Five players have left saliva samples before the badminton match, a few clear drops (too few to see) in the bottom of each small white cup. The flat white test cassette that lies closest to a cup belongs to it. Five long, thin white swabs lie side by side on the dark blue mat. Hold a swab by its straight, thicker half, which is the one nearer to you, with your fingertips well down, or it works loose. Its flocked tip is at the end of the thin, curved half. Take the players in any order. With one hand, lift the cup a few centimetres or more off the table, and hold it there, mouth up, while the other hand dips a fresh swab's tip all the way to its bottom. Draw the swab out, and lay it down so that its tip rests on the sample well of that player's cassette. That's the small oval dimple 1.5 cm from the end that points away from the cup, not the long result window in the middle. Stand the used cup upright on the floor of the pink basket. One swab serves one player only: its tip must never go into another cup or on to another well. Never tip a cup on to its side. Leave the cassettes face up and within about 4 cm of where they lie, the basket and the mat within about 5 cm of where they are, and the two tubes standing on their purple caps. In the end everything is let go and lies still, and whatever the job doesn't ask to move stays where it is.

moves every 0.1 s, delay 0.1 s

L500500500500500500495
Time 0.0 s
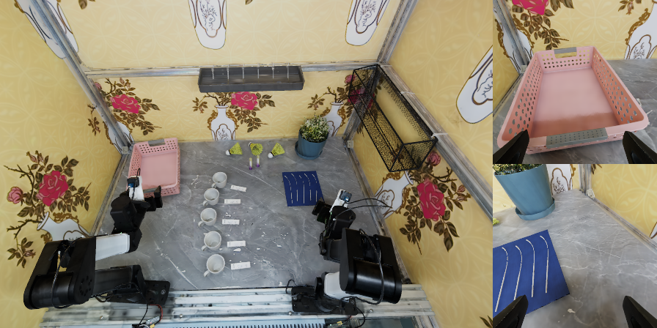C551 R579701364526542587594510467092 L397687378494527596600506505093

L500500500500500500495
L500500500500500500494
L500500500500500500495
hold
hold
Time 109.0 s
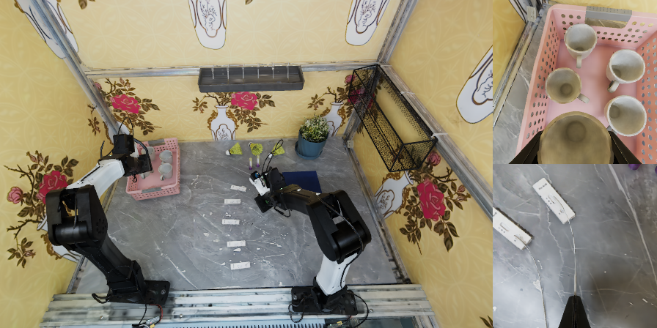C551 R509710374468585541578500562001 L385686404481580557595501530061

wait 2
R500503501 L500501504502500500500
R500504502500499500500 L499502507504500500500
R500508503 L499511508504500501500
R501512504 L498519508504500501500
R501517503 L499527506
R501522500 L499530505
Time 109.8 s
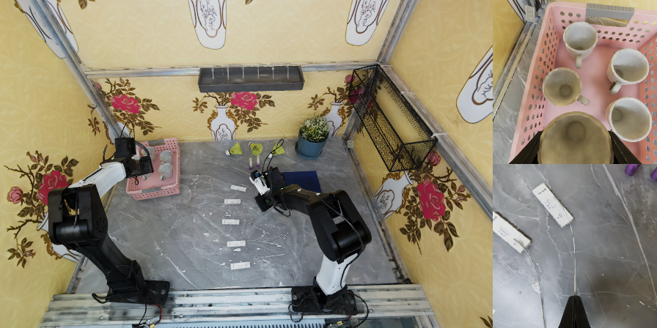C551 R509710375467584543578499562001 L385690404481579559595500530061

R501524497497499499500 L499527505502500500500
R501522496496499498500 L499523505502500500500
R501516497497499499500 L499517505501500500500
R500513498497499499500 L499514503
R500512498497499499500 L499508502
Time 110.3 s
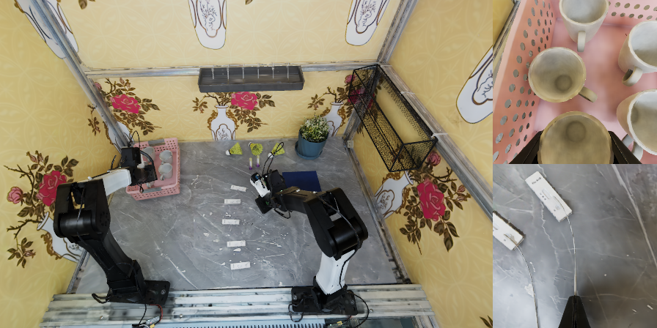C551 R510714374468585542578499562001 L385702403481580557595501530061

R500512498497499499500 L499505501500500500500
R500512498497499499500 L499502502
R500512498497499499500 L499501503
R500510498 L500501503
R500505499 L500500503
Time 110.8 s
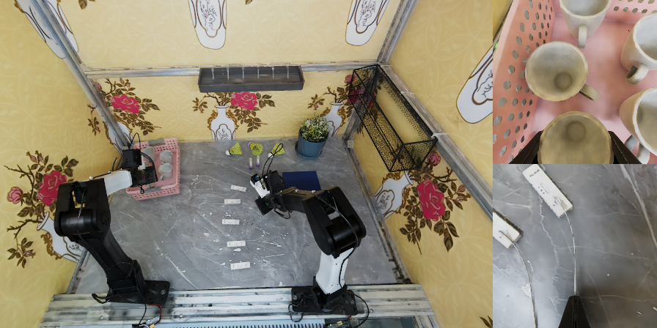C551 R510716374468586540578500562001 L385704403481580557595501530061

L500499503
L499498504
L500497504
L500497504
L500497503
L500497502
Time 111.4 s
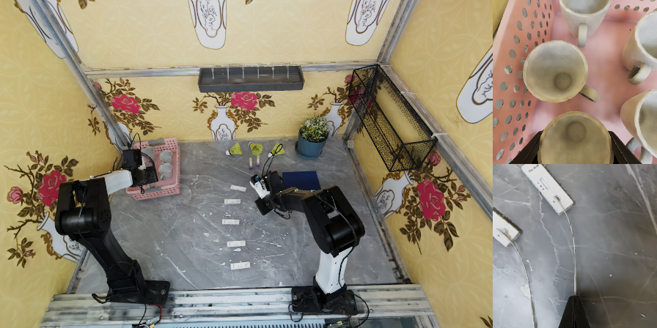C551 R510717374468586540578500563001 L384704403481580557595501530061

L500498501
hold
hold
hold
R501500500500500500514 L500499500500500500514
R501500500500500500509 L500499500500500500513
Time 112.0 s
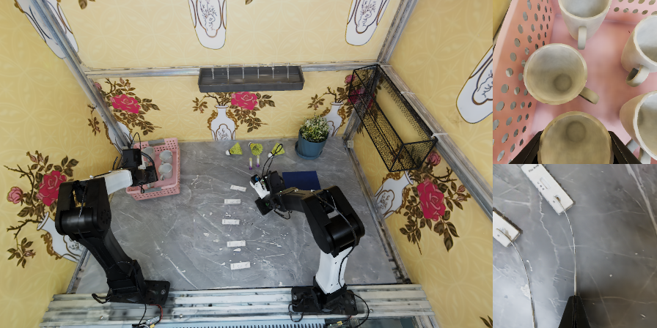C551 R510717374468586540578500563002 L384704404481580557595501530063

R500500500500500500506 L500500500500500500509
hold
L500502498
L500502498
L500502498
R500499500500500500511 L500501498
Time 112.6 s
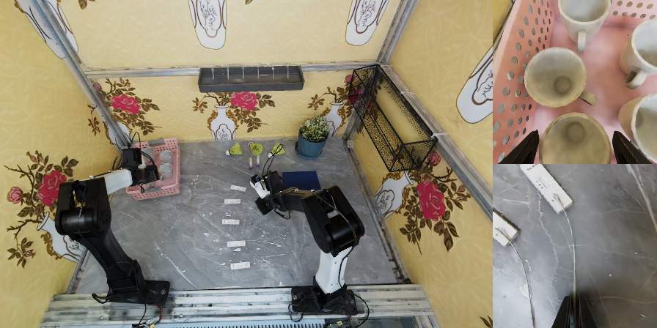C551 R510717374468586539578500563009 L384703404481579558595501530073

R500499500500500500511 L500500498
R500499499499500500507 L500490498503500501500
R501498497 L500480499505500501500
R503488492497500498500 L500466498509500501500
R505478488495500497500 L500454498512500501500
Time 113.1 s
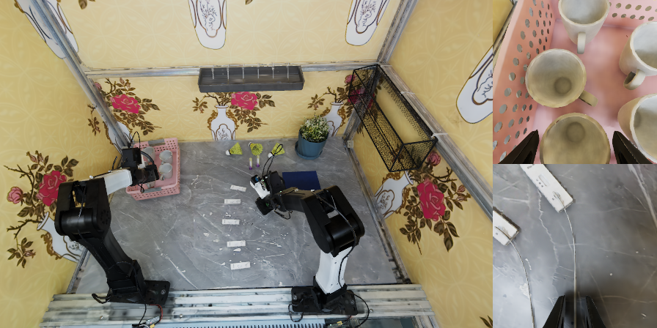C551 R510717373468587539578501563019 L384701404481579559595500530073

R505461489495500498500 L501449497513500502500
R503446494 L500451496513500502500
R500438500501500500500 L501460495511500501500
R500440500502500500500 L501465495509500501500
R499455501502500501500 L501477496506500501500
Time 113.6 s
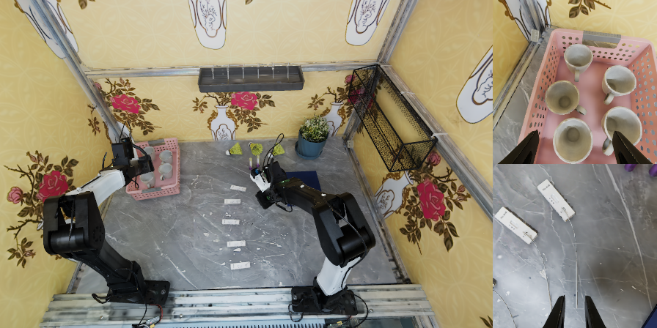C551 R510702373469588537578501563019 L384683405480567571595497530073

R499467503503500501500 L501486496504500501500
R500481501 L500493497
R500487500 L501495497
R500488500 L501495497
R499487501 L501495497
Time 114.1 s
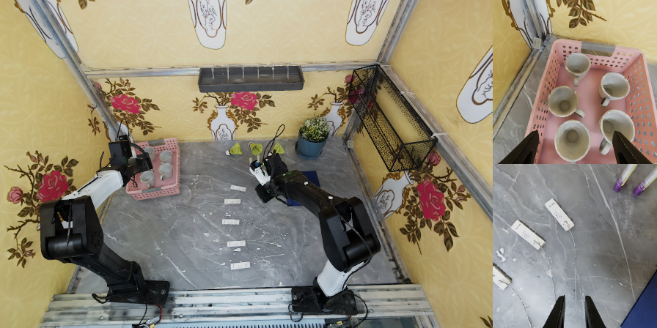C551 R510695374469587538578501562019 L384679405479565573595497530073

R499487502 L501495497
R499487502503500501500 L501495497
R499490502 L501497498
R499494501
R500499501
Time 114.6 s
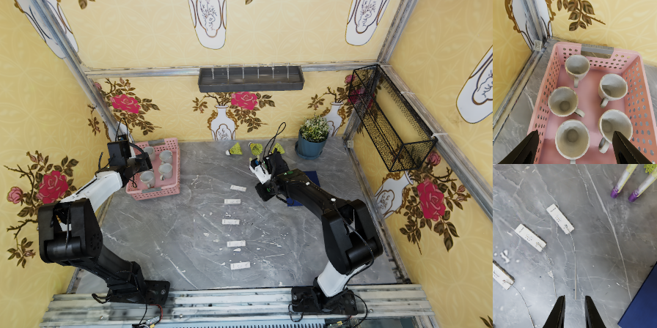C551 R510692374468586540578500562019 L384678404479564574595496530073

hold
hold
hold
R500502500
hold
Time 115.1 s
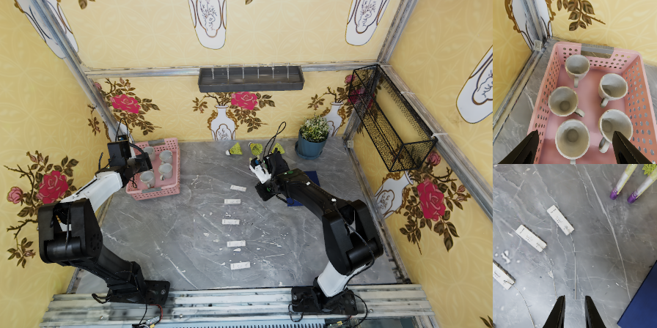C551 R510691374468586540578500562019 L384678404479564574595496530073

R501502500
R501502500
hold
hold
hold
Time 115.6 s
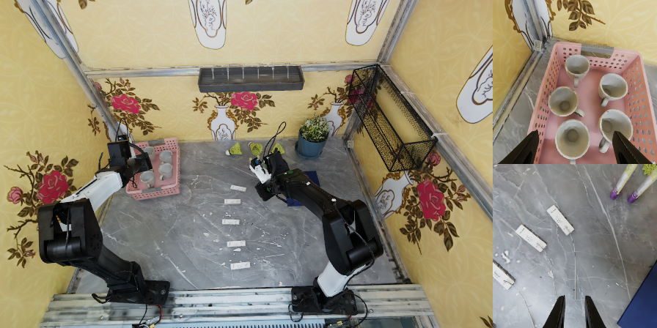C551 R510691374468586540578500562019 L384678404479564574595496530073

hold
hold
hold
hold
hold
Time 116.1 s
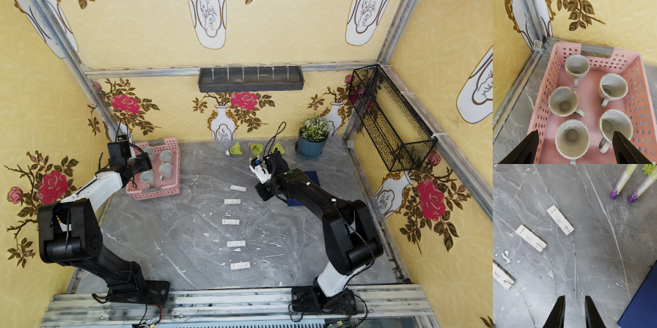C551 R510691374468586540578500562019 L384678404479564574595496530073

done
